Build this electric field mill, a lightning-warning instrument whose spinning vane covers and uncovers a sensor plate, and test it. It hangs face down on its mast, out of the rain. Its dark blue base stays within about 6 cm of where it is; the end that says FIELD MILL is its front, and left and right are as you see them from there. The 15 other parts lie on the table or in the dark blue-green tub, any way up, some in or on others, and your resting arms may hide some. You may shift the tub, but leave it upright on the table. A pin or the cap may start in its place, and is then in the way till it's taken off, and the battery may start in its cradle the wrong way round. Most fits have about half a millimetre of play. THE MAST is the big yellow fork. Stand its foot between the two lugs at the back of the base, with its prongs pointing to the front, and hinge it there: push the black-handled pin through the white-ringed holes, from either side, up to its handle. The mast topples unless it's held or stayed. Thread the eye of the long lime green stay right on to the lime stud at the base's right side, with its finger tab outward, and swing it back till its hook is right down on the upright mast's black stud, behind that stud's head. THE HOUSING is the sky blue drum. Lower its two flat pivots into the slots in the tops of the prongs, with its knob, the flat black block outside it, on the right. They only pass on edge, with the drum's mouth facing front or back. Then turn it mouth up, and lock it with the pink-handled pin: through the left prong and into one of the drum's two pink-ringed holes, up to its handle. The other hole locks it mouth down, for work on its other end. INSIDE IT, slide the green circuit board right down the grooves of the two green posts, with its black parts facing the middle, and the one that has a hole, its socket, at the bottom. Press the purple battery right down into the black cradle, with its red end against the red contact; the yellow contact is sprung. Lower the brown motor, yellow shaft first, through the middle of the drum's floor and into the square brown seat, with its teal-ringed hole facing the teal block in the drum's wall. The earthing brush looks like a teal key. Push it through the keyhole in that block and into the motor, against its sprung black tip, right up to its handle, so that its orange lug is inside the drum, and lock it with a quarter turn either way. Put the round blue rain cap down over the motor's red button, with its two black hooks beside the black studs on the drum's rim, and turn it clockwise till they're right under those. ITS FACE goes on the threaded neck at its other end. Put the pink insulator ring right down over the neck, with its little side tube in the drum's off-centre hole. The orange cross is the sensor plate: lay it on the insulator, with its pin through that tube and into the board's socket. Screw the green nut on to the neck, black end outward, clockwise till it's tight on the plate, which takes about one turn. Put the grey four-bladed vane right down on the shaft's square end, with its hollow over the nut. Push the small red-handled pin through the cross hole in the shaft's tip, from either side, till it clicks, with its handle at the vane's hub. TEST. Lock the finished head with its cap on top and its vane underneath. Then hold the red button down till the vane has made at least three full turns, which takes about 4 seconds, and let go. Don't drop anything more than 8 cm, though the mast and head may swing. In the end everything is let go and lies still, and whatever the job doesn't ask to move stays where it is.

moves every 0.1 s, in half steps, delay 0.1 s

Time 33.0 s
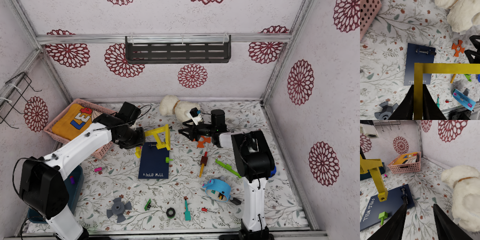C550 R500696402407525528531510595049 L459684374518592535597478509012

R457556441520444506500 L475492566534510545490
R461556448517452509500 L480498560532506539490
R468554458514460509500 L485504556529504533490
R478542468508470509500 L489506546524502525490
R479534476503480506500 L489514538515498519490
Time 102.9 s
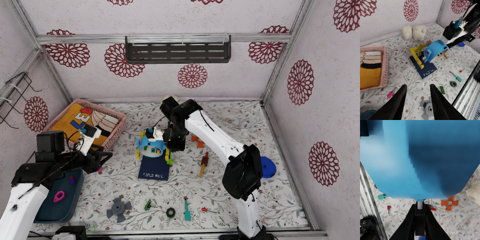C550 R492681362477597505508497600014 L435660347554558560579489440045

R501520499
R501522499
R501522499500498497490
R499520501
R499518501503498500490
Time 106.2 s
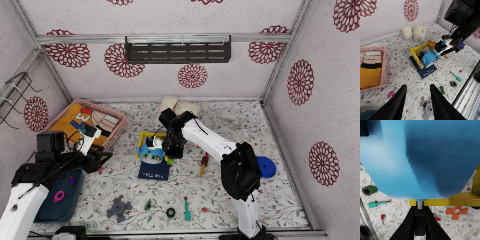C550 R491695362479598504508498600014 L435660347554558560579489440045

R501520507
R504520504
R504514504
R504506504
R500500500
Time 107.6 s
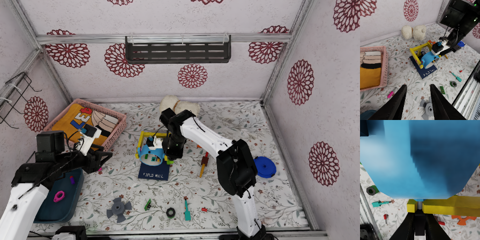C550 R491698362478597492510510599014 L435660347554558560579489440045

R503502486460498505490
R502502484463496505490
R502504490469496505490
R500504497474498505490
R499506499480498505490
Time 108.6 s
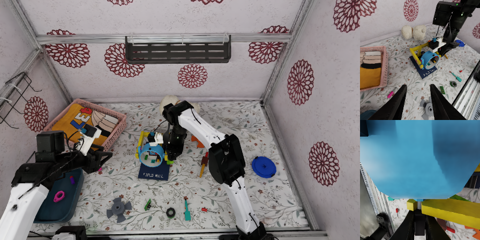C550 R491697361476593472510531595014 L435660347554558560579489440045

R499506499494498503490
R499504501
R499504501
R499504501
hold
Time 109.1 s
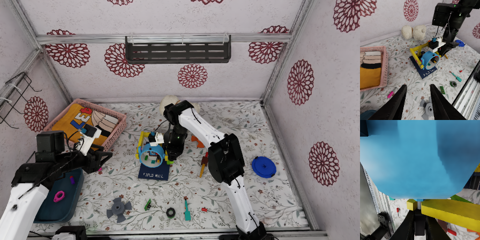C550 R491698361475592469509534594014 L435660347554558560579489440045

hold
hold
hold
R501500499499500499514
R501500499499502499511
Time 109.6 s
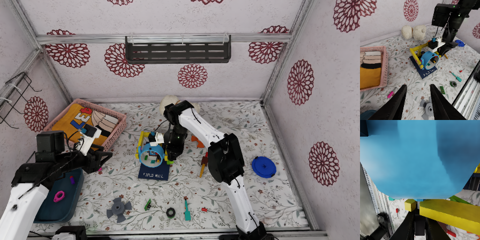C550 R491698361475592469508534594015 L435660347554558560579489440045

R504498499497502497517
R504496499497502497507
R504494499499502496514
R504494499499502496510
R506494500499502496512
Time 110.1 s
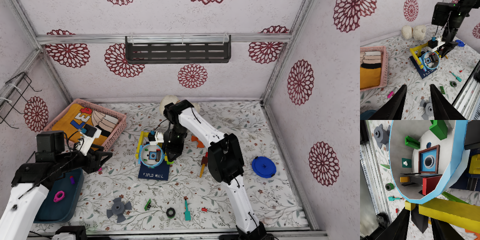C550 R490697362474592470508533594041 L435660347554558560579489440045

R506496500497502497507
R507500499
R506502497
R504502496
R504502496
R504502496
R504502496
R504502496
R504502496
R504502496
R504502496
R503502497
R504502496
R503500497
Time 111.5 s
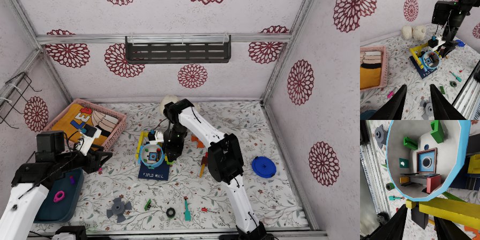C550 R491697362475592470509534594047 L435660347554558560579489440045

hold
hold
hold
hold
R503496503508500509509 L486522514498502513500
R503494506515500516509 L470544529498504527500
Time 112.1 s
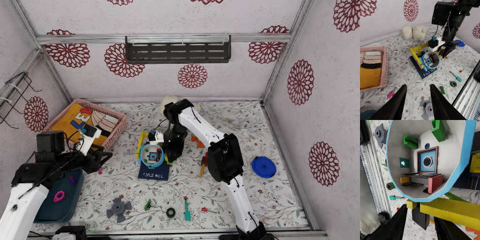C550 R491697361475592469509534594051 L435661347554559560579489440045

R503490509524498525505 L457562539496508540500
R494466520535498536500 L447570543495510547500
R484454527537496536500 L457548530499508540500
R480454528540496539500 L456542523502512540500
R478462529540494542500 L451544522502516542500
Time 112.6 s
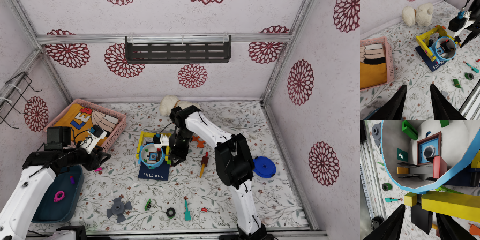C550 R493699361465591477508527596055 L429673354543572554577502436045

R484470521533494535500 L459540520498514535500
R481464526537494539500 L456552517494516537500
R478458529543494542500 L452554516492520541500
R480460522537494536500 L459540512495516532500
R477452528540494539500 L455546508492518535500
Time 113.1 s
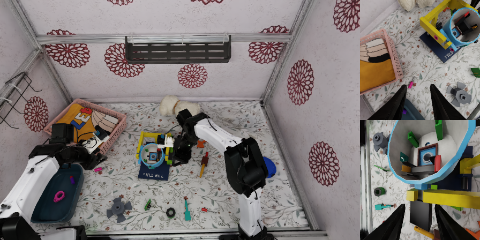C550 R494700361452587488504516599055 L421684358532583546568514428045

R475452532544494543500 L452552505489522538500
R481456524546494545500 L443564504484526541500
R481452524550494546500 L441574502479530539500
R478448526551494548500 L441570496478532538500
R478446526551494548500 L444568490478534535500
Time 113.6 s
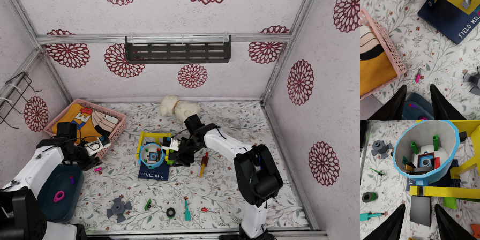C550 R493699361436577501503501600055 L412697359520592533553518417045

R478446526550494546500 L449562493480530531500
R478448524549496545500 L452556496481526526500
R480446522542496535500 L465538498488520520500
R481444521537498533500 L479532495490514513500
R483442522535498530500 L490530493491510508500
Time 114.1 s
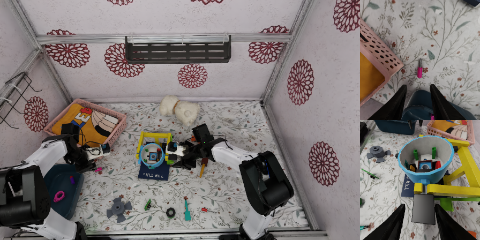C550 R492699362424564512503485599055 L405707359511597522538516409045

R488448517532498528500 L495536489489508505500
R488452514528498523500 L497538486487506504500
R488456511525498520500 L498528483489504503500
R489462505522498517500 L498520483491504503500
R490468501520498515500 L499516482491502503500
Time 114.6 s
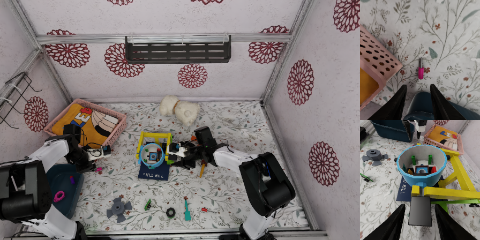C550 R492699363419557516504479598055 L404710360510597520535516408045

R492470497517498514500 L500516480490502501500
R492472497517498514500 L500516480492502500500
R492468500515498513500 L500516480492502500500
R491464503517498512500 L502514482492500500500
R490460504517498512500 L502510487494500500500
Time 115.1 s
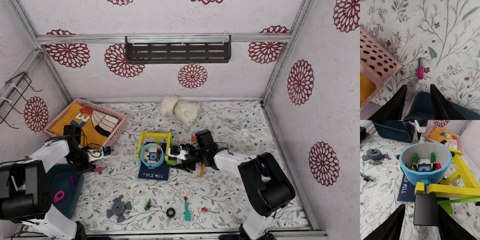C550 R492701362418555516505478598055 L404711359509598519534515407045

R490462504515498510500 L500506492
R493464504515498510500 L499502493
R493464504514498509500 L502500496
R494466503514498509500
R494476503510498507500
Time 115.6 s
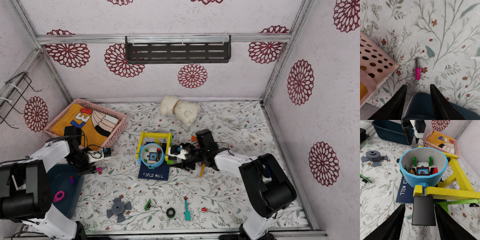C550 R491697362416551518505474596055 L404712358509598517534513407045

R497490503
R499500501
hold
R501506499
R501506499
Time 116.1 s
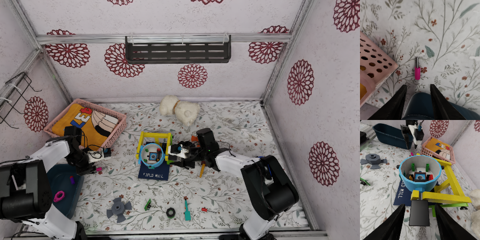C550 R491696362415549519505471596055 L404712358509598517534513407045

R501506499
R501504499
R501504499
R501504499
R501504499
R500504500
R500504500
R500504500
R500504500
R500504500
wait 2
R500502500497502497500 L500516506500500500481
L501530510500500500481
R501500501499502496500 L503534511500500500490
R500496503502502496490 L503538514
R500494506503502497490 L502532517
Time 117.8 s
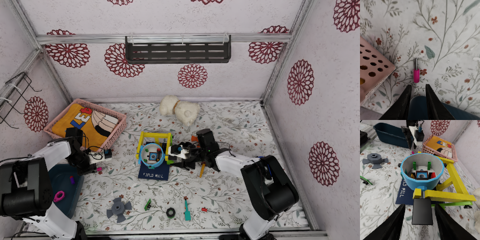C550 R491697362416551518505474596052 L404716358510598516534512407027

R498490507504502499494 L502528517
R496488507 L504520513
R496488504504500502492 L504518510
R496490501504500502492 L504518510
R499492501503500500495 L504520510
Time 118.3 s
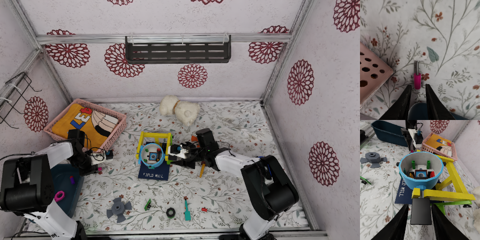C550 R491697362417552519506473596039 L404719359509598517534513407027

R499494501503500500493 L504522510
R499492501501500501493 L505522509
R500494500501500501482 L504516507
R500494500501500501486 L503512506
R499496499501498501488 L503508506
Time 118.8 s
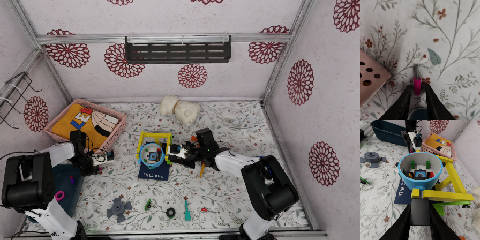C550 R491696363417552520506473596030 L405722360509598517534513407027

R500496497501498501489 L503508506
R499496499501498501489 L503508503
R499496499 L503508503
R499496499 L503506503
R499496499 L501504501
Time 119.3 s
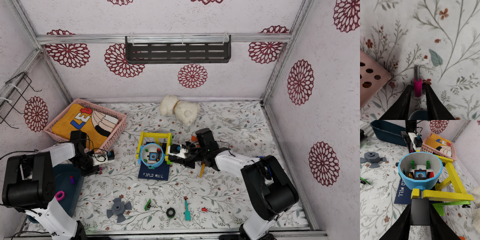C550 R491696363417552520506473596030 L405723360509598517534513407027

R499496499
R499496499
R499496499 L500500500500500500480
L500500500500500500480
L500500500500500500490
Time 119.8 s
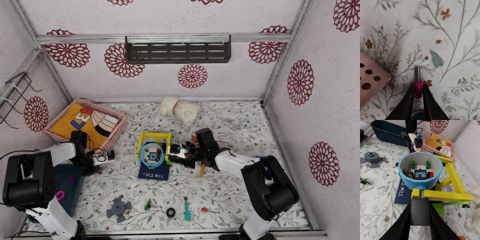C550 R491696363417552520506473596030 L405723360509598517535513407013

L500500500500500500493
L500500500500500500493
L500500500500500500493
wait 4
R501500499490500501490 L496472493
R504502499479502501490 L492442486497500500490
R504502499477502500490 L492440486
R500504494473500501490 L510422507503508500490
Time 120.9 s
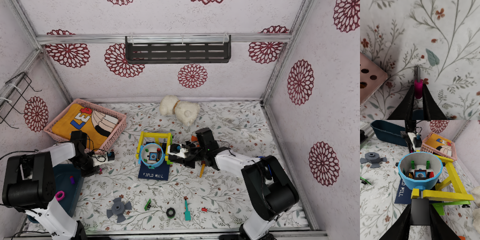C550 R491696363417553519506475597030 L405720358510598514535510407013

R500508492469500502490 L529418522506516500490
R499508493467500504490 L536422526503520500490
R499508493469500505490 L553428529503526500490
R499506496472500505490 L560434528501528499490
R499506496473500504490 L562446524500528497490
